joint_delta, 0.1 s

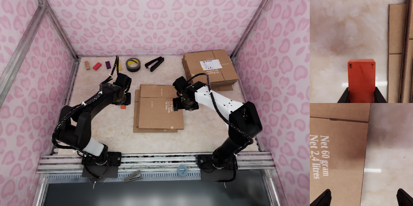R joints 36 96 69 -55 7 29, 280 -129 89, 18 -1 -98, 11 -99 3, 85. L joints -20 86 56 -41 -7 -19, 310 216 85, 32 1 -95, 2 -100 -1, 29. Camera -158 34 941, 48 0 -88, 3 -100 1

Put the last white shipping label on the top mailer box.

R378363380491448305509 L500500500500500500484
